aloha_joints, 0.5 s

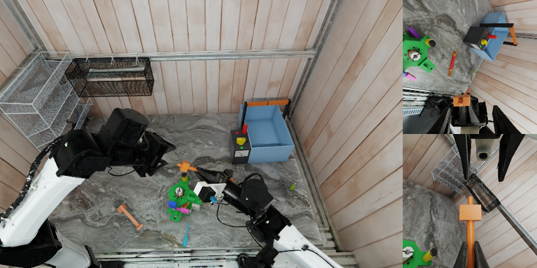R joints 39 41 29 16 -14 -45, 217 -79 315, 60 80 5, 54 -45 71, 10. L joints -52 92 122 -76 -1 -93, 233 7 388, 43 -53 -73, 48 -54 69, 49. Camera -115 -96 903, 63 1 -78, -2 -100 -3
[-0.908, 1.602, 2.123, -1.328, -0.020, -1.630, 0.53, 0.682, 0.717, 0.499, 0.281, -0.249, -0.784, 0.10]

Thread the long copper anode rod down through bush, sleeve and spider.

[-0.908, 1.602, 2.123, -1.328, -0.020, -1.630, 0.54, 0.725, 0.828, 0.513, 0.499, -0.165, -0.756, 0.00]
